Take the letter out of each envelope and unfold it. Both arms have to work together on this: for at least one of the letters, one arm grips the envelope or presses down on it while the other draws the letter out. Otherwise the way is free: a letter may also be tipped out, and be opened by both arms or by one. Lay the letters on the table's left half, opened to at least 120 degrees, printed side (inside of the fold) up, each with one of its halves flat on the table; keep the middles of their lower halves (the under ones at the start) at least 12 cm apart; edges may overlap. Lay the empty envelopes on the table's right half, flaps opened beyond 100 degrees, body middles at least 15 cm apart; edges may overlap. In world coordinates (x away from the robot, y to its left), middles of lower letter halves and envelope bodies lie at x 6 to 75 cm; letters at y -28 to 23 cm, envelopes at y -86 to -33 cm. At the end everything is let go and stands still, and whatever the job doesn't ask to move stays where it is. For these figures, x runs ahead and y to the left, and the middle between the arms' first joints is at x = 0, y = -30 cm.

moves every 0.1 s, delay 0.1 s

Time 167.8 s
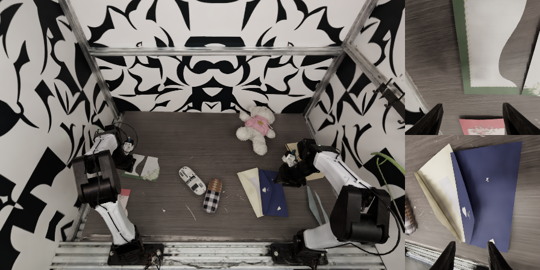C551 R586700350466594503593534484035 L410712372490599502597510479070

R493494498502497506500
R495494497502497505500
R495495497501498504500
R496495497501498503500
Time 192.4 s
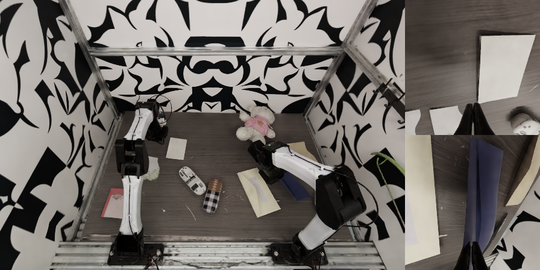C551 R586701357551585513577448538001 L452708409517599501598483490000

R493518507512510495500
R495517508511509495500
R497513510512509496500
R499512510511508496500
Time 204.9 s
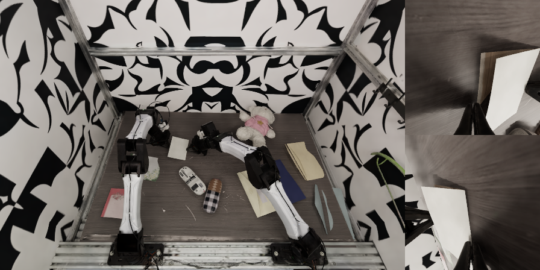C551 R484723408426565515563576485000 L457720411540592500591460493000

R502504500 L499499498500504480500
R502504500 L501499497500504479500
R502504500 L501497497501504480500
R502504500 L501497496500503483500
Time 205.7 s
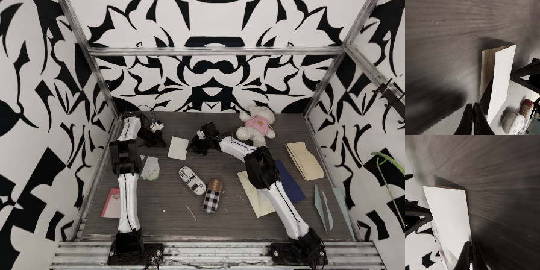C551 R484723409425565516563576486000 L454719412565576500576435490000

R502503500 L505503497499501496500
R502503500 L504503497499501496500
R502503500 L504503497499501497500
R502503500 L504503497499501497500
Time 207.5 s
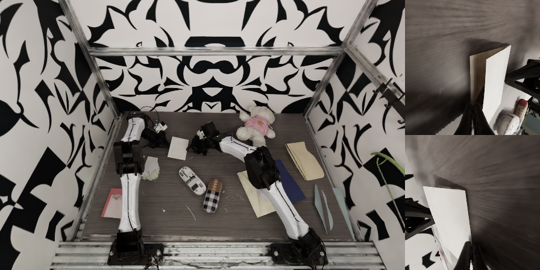C551 R484723409425565516563576486000 L461721411569573495572431492000

R502502500 L529497499500498511500
R502490500 L522498503502498513500
R502479500 L517499505504498515500
R510467500 L509500507504498515500
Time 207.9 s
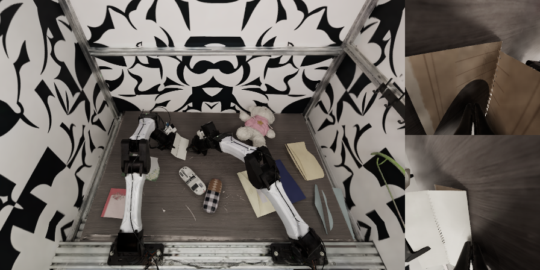C551 R484723409425565516563576486000 L472721408565575491575434494000

R516457499 L503500507504498515500
R514457500 L497500508504498513500
R516453502503500503500 L495501507504498512500
R517449508505500505500 L494501507504498511500
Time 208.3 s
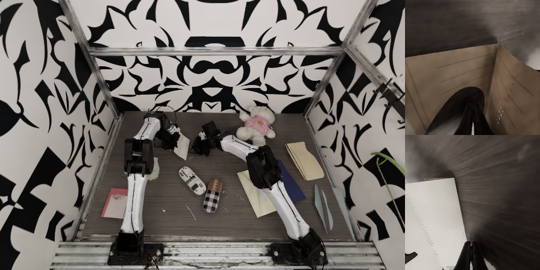C551 R488723405430570512568571481000 L475721408560580491580440494000

R518446509506499506500 L495501507505499510500
R513443512508499507500 L495501507505499510500
R508441512509498509500 L495501507505499509500
R502440510510498510500 L495501507504499509500
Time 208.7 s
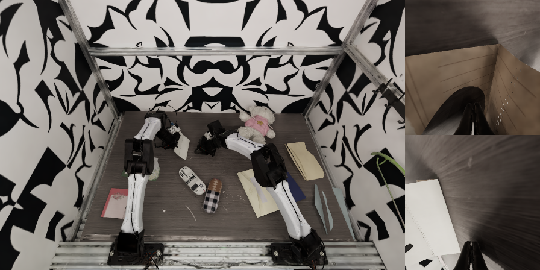C551 R495722404433573511570568478000 L475721408558581492581442494000

R500440510510498510500 L495501507504499509500
R499441510510498510500 L495502507504499508500
R499441512510498511500 L495502507504499507500
R500441512510498511500 L495502506503499505500
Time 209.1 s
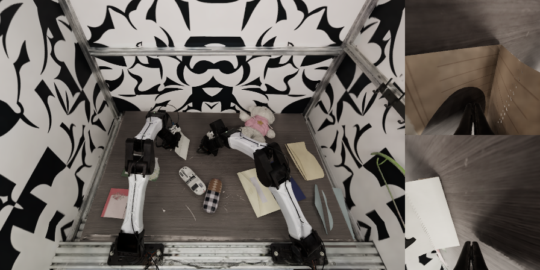C551 R498721404433574511571567478000 L475721408554584492584445494000

R499443512509498511500 L495502505503499504500
R496444512510498510500 L495502504502499503500
R493446511510497510500 L495502504502500503500
R492446511510497510500 L495502504
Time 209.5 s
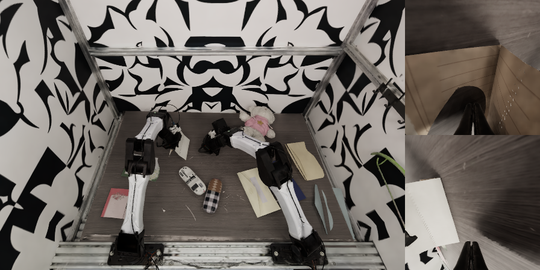C551 R500719404433574511570567478000 L475721408552585493585448494000

R492446511509498510500 L495502504
R491446512509498511500 L495501504
R492449512509498510500 L495501504
R493459511508499508500 L495501504
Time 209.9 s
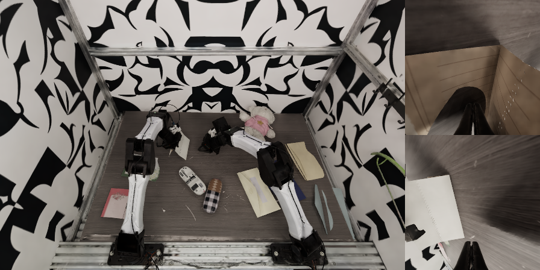C551 R500714404431571511569570480000 L475721408552585493585448494000

R495474509507499505500 L495501504
R497490505503500502500 L495502504
R499502501 L495501504
R500505500 L495501504
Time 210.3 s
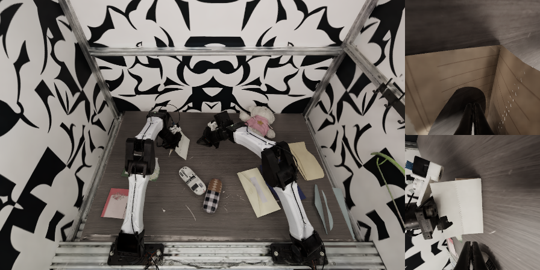C551 R498704407426566515564575485000 L475721408552585493585448494000

R500506500 L495501504
R500506500 L495501504
R500506500 L495501504
R500506500 L495501504
R500506500 L495501504
R500506500 L495501504
R500507499 L496501504
R501508499 L496501504
R501508499 L496501504
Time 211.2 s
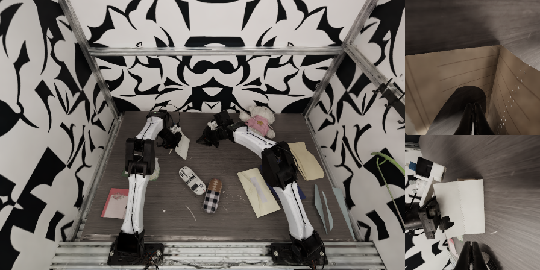C551 R498704407426565516564576486000 L475721408551586494585448493000

R501508499 L495501503
R501507499 L495501504
R501504499 L496501503
R501502499 L496502503
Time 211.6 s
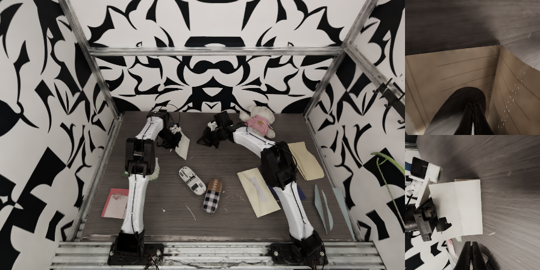C551 R498705407427566516564575485000 L475721408551586494586449493000

L496501503
L496501503
R510493491500498499532 L500500503501499504540
R520484484500497497532 L503498503501499507540
R527476477500495496521 L502500502501499511540
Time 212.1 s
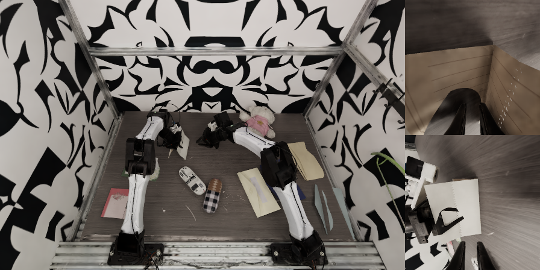C551 R499707406427567514565574484021 L477720408551586494585448492026

R532460476503494497500 L500506501500499513532
R533452476506493498500 L500506500500499514524
R530457475505492498500 L496508501500499515509
R531470471504491497500 L495510501499498515500
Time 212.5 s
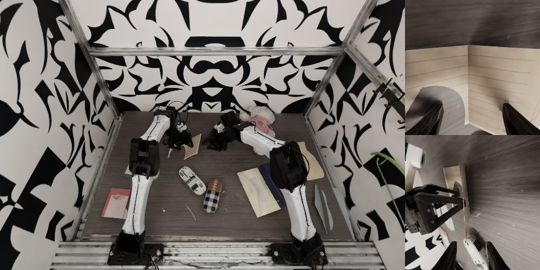C551 R508701400431571512570570485032 L482718408543590496590456490069

R534482467502490496500 L498509500499498514500
R532488467501490495500 L501508499499498511500
R533487468502489495500 L504507496498499509500
R533485468503489496500 L506506495497499509500
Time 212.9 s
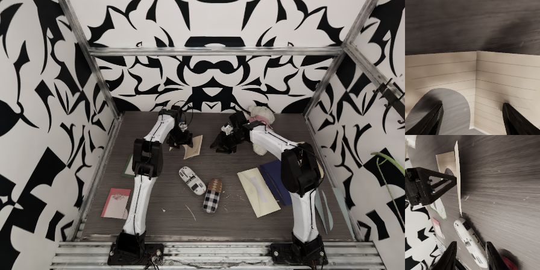C551 R518699392435575508574566490032 L481719410529596500595471490069

R533486467502489496500 L507505495497499508500
R534486466502489496500 L506506494497499510500
R535487466503489495500 L503507492497499512500
R534489465502489495500 L501507492498498513500
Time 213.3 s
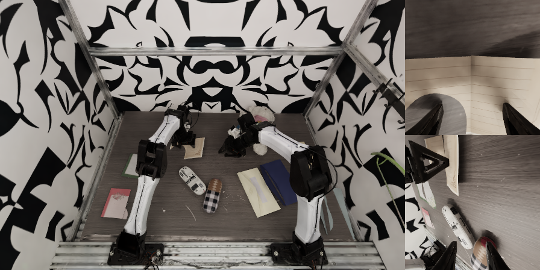C551 R528697384438579503579562496032 L483720411519598503598482490069

R536489464502489494500 L500507491498498513500
R537490465502489494500 L499507491499498513500
R536491465502489494500 L498506492499498512500
R537493464502489493500 L497506492499498511500
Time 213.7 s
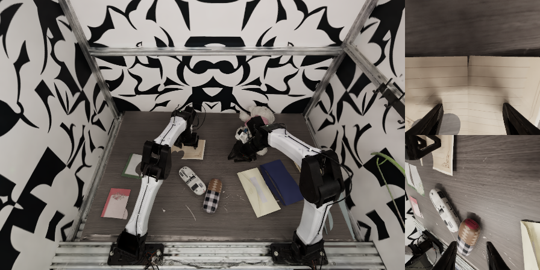C551 R538696376443582499582557503032 L484721410505600506599496490069

R537494463502488493500 L496506493499498510500
R535495464501489493500 L496506493498498508500
R536498464501488493500 L497505494498498505500
R536501463501488492500 L498505494497499503500
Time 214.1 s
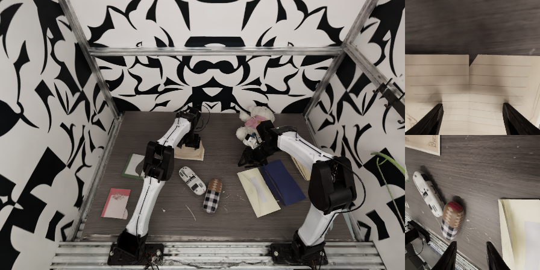C551 R549696368449586496585551510032 L484721410495599509599506491069

R535503463500488492500 L498506493497499502500
R535504463500488492500 L491506495496499501500
R536506463500488492500 L484506497496500500500
R534506464500488493500 L479505498496500500500
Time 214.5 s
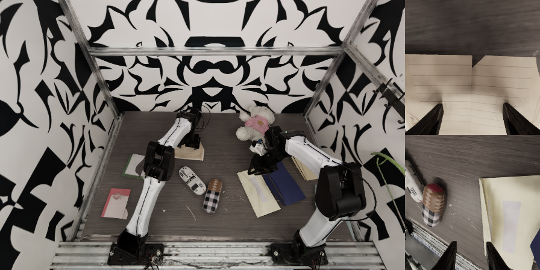C551 R559699360457590492588544518032 L483721410493599510599508492069

R523502472500491495500 L467505501496500501500
R512498481500493497500 L453505505496500501500
R505495487500495499500 L442505507496500502500
R503495488499496500500 L449505504496500503500
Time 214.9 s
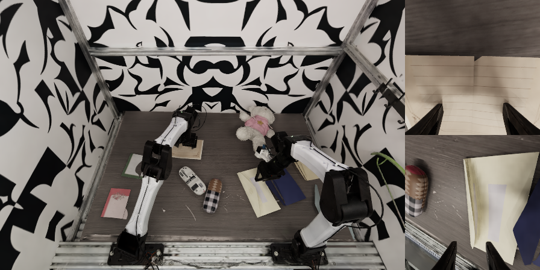C551 R565701355462592490589539523032 L478721412494599510599506492069

R503495488499497500500 L451505502496501503500
R502495488 L453505501496502504500
R502495489 L448504501496502504500
R501497493 L441504501496501504500
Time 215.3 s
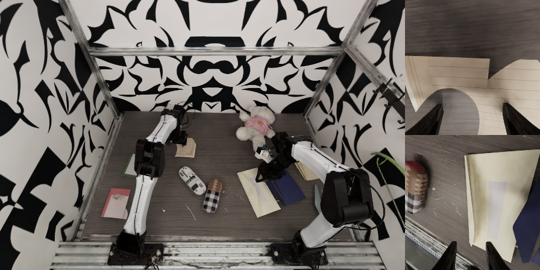C551 R566700353463592489588539526032 L466721416494599510600506493069

R501499496 L438504501497501504500
R500501498 L440504501497502504500
L454504499497503503500
L456504499496503503500
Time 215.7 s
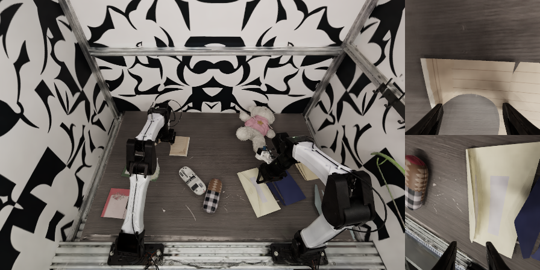C551 R566700352463592488588539526032 L450721418493599510600508495069

L456504499497503503500
L452505500497503502500
L450505499498502501500
L450505501499503501500
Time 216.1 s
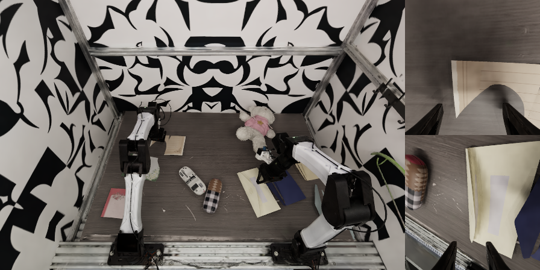C551 R566700351463592488588539526032 L436720420489599511599511495069

L452505501500503501500
L464505502500504500500
L465505503501504500500
L462505504502504500500
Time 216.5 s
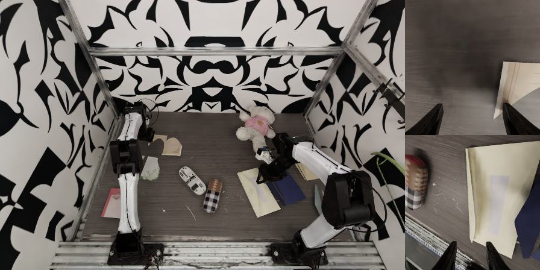C551 R566700351463592488588539526032 L422720420487598512599513495069

L457505504502503500500
L458503505504503500500
L462502505504503500500
L479494503504503500500
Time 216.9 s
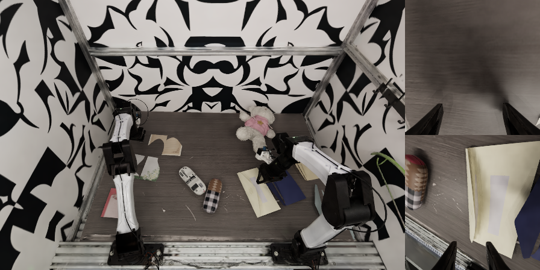C551 R566700351463592488588539526032 L409720422486598515599515496069

L492488502504504500500
L501483501504504499500
L501479501504503499500
L501475502505503499500
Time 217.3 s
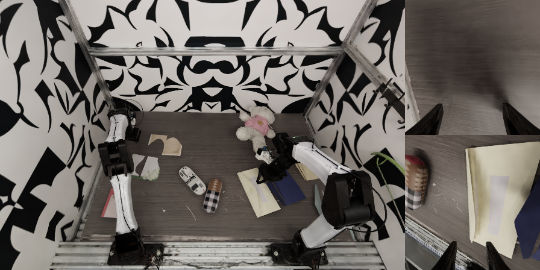C551 R566700352463592488588539526032 L404720422485597517599516496069

L502473503505503500500
L502470502506503500500
L502468504507502500500
L501468504507502499500
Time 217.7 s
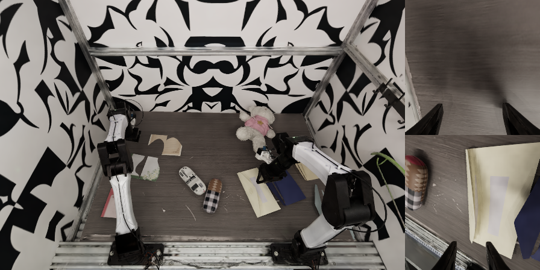C551 R566700352463592488588539526032 L404719420485597517599516495069

L501469506507502499500
L501473505506502499500
L502476504505502499500
L502478504504502499500
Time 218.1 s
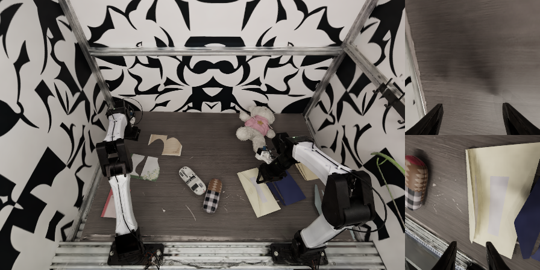C551 R566700352463592488588539526032 L404716421484597519598517496069

L502478504504502499500
L501478504504502499500
L501478504505502499500
L501479505505502499500
L502482504504502499500
L503491501
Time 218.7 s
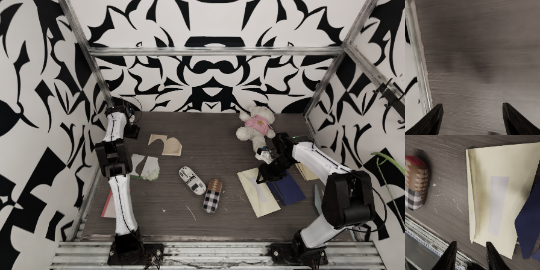C551 R566700352463592488588539526032 L404713422484596522598518495069

L503500500
L502504499
L501505498
L501505499
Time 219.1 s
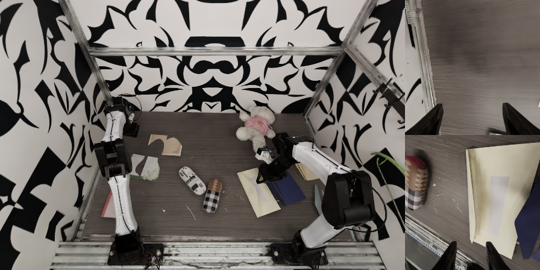C551 R566700352463592488588539526032 L404710422484596525598517495069

L500505498
L500504498
L500505498
L500504498
L500504498
L500503499
L500503499
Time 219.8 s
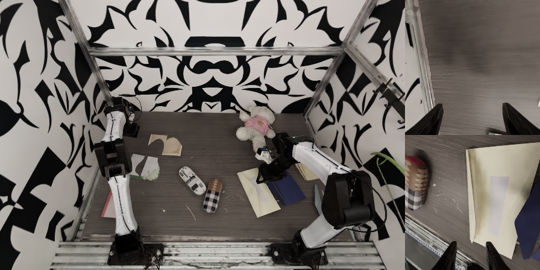C551 R566700352463592488588539526032 L405710422485596524598517494069

hold
hold
hold
hold
R499509500498500505500 L515501498499500499460
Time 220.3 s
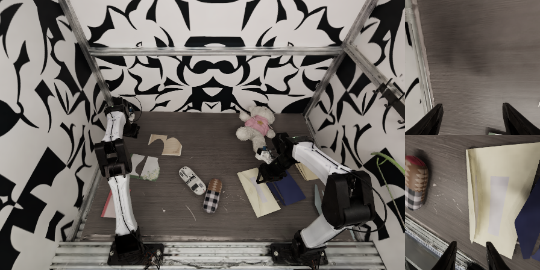C551 R566700352463592488588539526032 L405710422485596524598517494069

R498519500497499509500 L530501496498500499460
R497527500496499513500 L541499495497500498460
R497525501497498511500 L537490501500499499470
R494520503499497510500 L537484502502498499479
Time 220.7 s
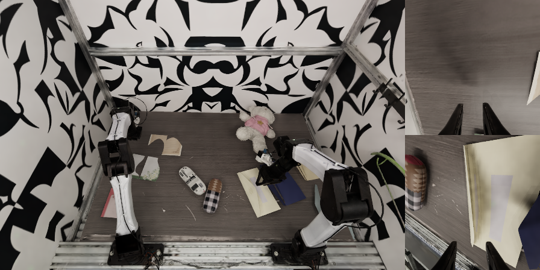C551 R566705351456588485586547522032 L413715420487597519599514491012

R492516504501496510500 L535484498501497499500
R492517503500497509500 L536487495500496499500
R491519500500497507500 L538490495499496498500
R489518499500498505500 L543492494498497498500
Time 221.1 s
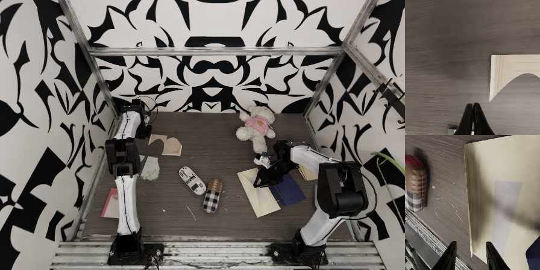C551 R564711351449584483581554523032 L426713420489598518599512490000

R489515499501498503500 L537492494498497499500
R486513498 L537493494498496498500
R482511495 L537494495498496498500
R484509495 L528493497499496498500
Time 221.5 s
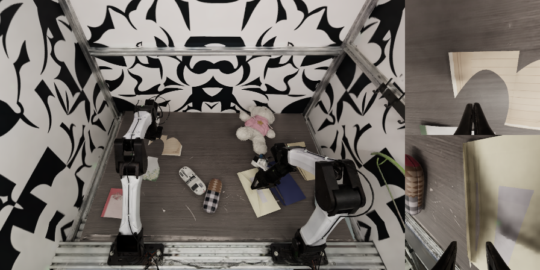C551 R561714351447583483580555524032 L439714417491599515599510489000

R490506498 L530495499498497498500
R495503501 L533500498497497497500
R497502500 L535509497495497498500
R498502499 L534521494493497498500
